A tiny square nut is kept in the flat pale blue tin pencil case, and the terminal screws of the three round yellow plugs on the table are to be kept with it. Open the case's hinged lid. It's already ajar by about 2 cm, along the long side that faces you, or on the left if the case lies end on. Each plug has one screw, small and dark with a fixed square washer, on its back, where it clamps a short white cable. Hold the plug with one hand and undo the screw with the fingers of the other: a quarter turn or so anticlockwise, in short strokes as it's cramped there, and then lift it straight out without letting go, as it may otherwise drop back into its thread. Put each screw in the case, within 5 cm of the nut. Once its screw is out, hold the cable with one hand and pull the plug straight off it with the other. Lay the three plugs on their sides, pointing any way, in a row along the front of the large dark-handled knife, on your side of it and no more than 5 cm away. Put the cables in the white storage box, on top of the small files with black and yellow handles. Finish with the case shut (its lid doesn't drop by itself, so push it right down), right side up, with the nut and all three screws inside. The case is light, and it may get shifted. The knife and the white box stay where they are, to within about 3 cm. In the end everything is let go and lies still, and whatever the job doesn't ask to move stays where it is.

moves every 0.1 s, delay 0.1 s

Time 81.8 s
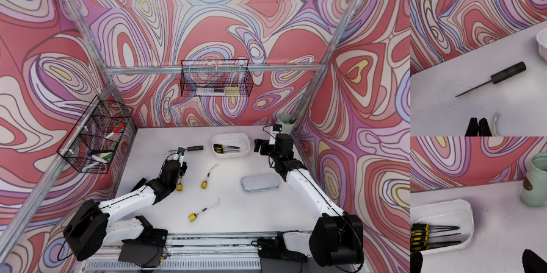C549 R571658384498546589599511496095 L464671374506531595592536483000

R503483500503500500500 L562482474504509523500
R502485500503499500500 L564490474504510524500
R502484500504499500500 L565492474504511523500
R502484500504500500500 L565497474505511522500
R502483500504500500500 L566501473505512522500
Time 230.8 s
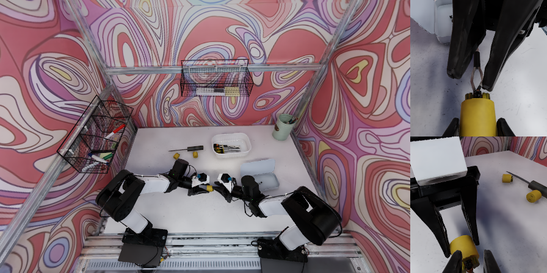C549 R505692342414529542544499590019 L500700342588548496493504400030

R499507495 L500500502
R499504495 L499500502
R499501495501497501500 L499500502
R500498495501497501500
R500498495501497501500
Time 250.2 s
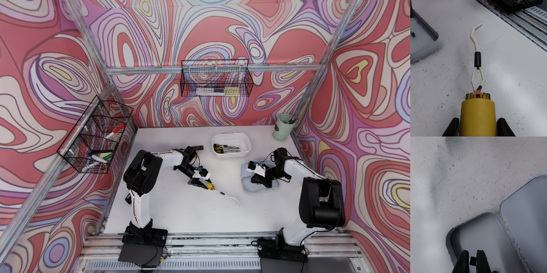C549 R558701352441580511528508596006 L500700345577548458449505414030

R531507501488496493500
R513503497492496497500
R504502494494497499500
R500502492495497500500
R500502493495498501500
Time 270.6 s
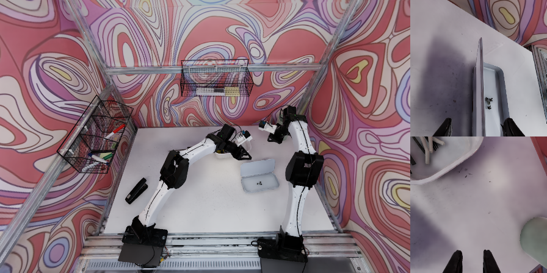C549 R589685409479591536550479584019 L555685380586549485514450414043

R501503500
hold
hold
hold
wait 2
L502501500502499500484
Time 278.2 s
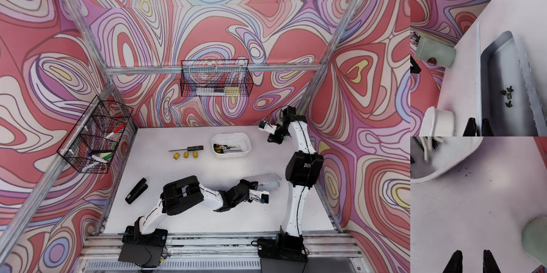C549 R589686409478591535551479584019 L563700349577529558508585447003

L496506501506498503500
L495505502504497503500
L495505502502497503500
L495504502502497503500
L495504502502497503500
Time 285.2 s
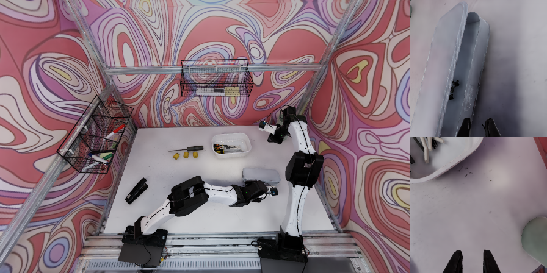C549 R589686409478591535551479584019 L567712350557561555513560421011

hold
hold
L500499496498505502500
L501498491495509504500
L500489490492515505500
L500480491491520506500
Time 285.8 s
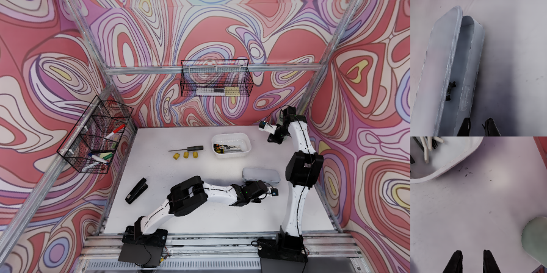C549 R589686409478591535551479584019 L568711347559563551509558419011

L500474500490519506500
L498474511491517505500
L497484523491511505500
L495497528491508505500
L497509531492504505500
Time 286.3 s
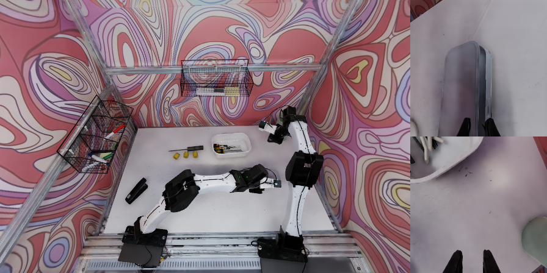C549 R589686409478591535551479584019 L570696351566567534494550413011

L499523532493502505500
L498545524494501507500
L496559516495501508500
L495562507496501508500
L497556503497502507500
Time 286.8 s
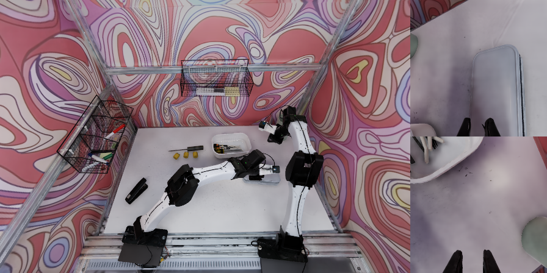C549 R589686409478591535551479584019 L572693362568566531496546412011

L497551502498502505500
L496551502498501505500
L495553501498501506500
L494553502497501506500
L494550501497501506500
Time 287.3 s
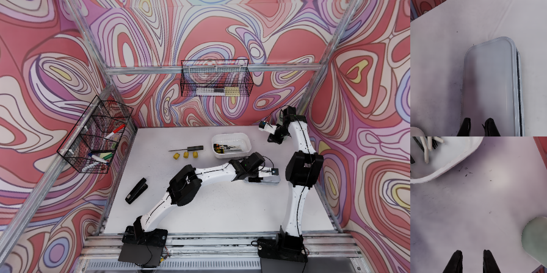C549 R589686409478591535551479584019 L572698362567567531495546411011

L493548501497501506500
L493544501498501506500
L493542501498501506500
L493541501498501506500
L493541501498501506500
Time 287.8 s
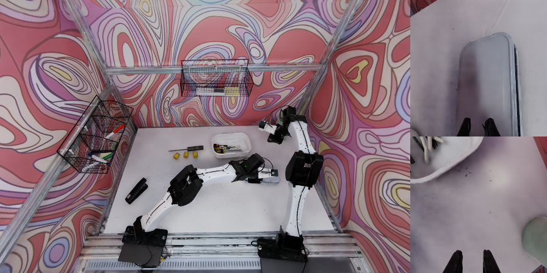C549 R589686409478591535551479584019 L572700362567568530494546411011

L493541501498501506500
L493541501498501506500
L493537501497500506500
L494525502498500504500
L497509502
L496508500
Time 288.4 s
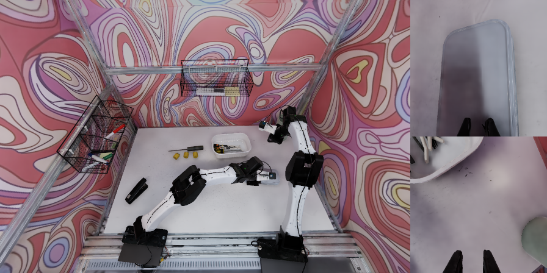C549 R589686409478591535551479584019 L571709363565570529492544411011

L496508499
L496508499
L496508499
L496507499
L496507499
L496507499
L496507499
L496507499
L497507499
L497506499
L497507499
L496504498499500503539
L495501498498500503539
L492494494498500504521
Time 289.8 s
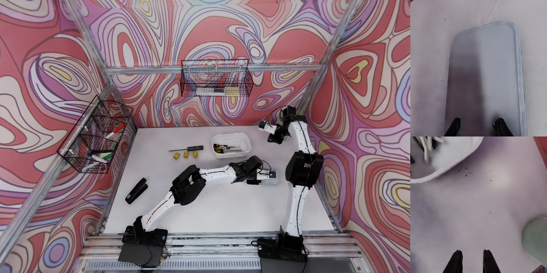C549 R589686409478591535551479584019 L572708364567568530493546411028

L489488487498501505500
L479479480498500504500
L470469473499500502500
L458463465
L455458463
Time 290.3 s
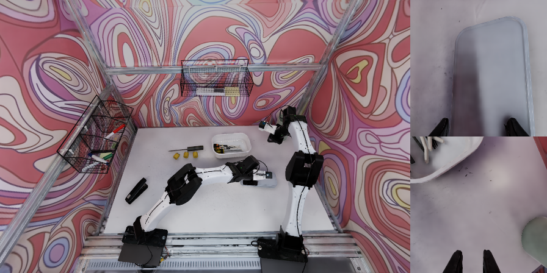C549 R589686409478591535551479584019 L566707362564571529492544410049

L455454460503500495500
L459449460504500493500
L467445465505500490500
L474441470506499488500
L489439481506499485500
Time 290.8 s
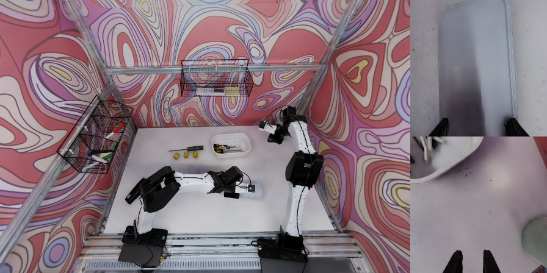C549 R589686409478591535551479584019 L537707343554581524486537408049

L500439489507499484500
L511444497506499484500
L516450501506499484500
L518452502506499485500
L519452503506499485500
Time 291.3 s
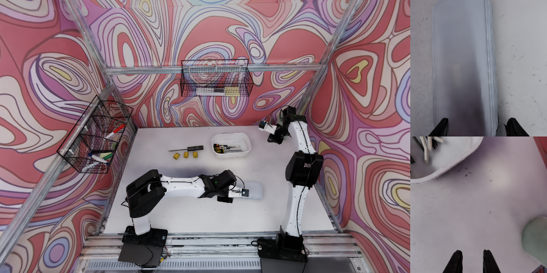C549 R589686409478591535551479584019 L530704338554581524485537408049

L520451503506499484500
L520451503506499484500
L520453504506499485500
L517461505505499487500
L512474505504499491500
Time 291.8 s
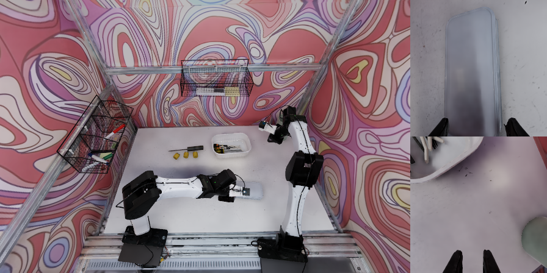C549 R589686409478591535551479584019 L533696338560576526489541409049

L508486504502500495500
L504494502
L502497501
hold
hold
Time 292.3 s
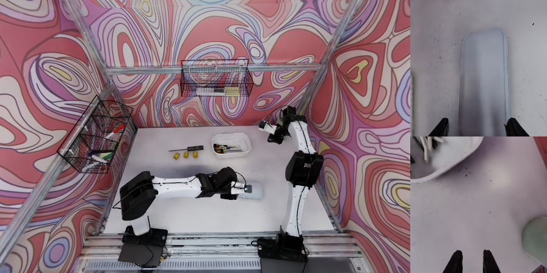C549 R589686409478591535551479584019 L535691339564571529492543410049

hold
hold
hold
hold
hold
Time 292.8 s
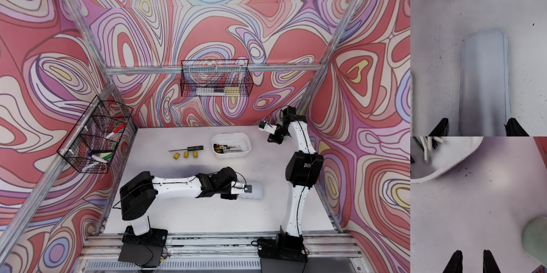C549 R589686409478591535551479584019 L535691339564571529492544410049

hold
L499502499
L499502499
L499502499
L499502500
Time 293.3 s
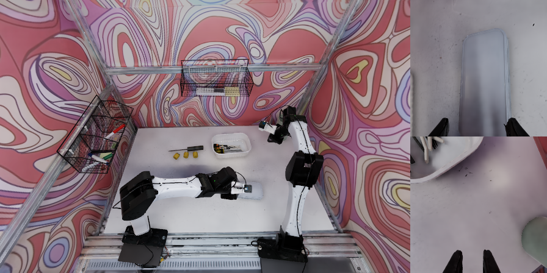C549 R589686409478591535551479584019 L535691339564571529492544410049

hold
L499502500
hold
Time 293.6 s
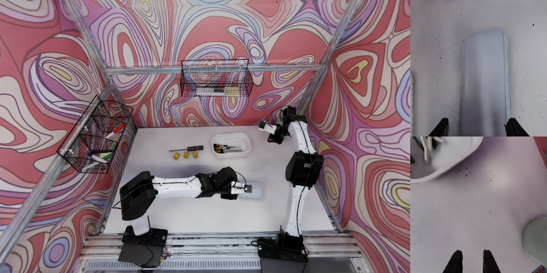C549 R589686409478591535551479584019 L535691339564571529492544410049

L499502499
L499502499
done
